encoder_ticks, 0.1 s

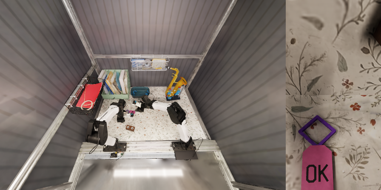R joints 42 125 88 -10 -27 -30, 359 125 74, 14 74 -66, 99 -14 5, 50. L joints -11 84 55 -61 -1 76, 232 257 84, 1 1 -100, -100 -5 -1, 59. Camera -125 54 897, 63 0 -77, -1 -100 -1
2523,3475,3047,1936,1740,1704,50,1925,2999,2676,1355,2035,2917,59

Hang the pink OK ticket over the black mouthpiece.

2538,3508,3068,1902,1741,1700,50,1925,2999,2676,1355,2035,2917,60
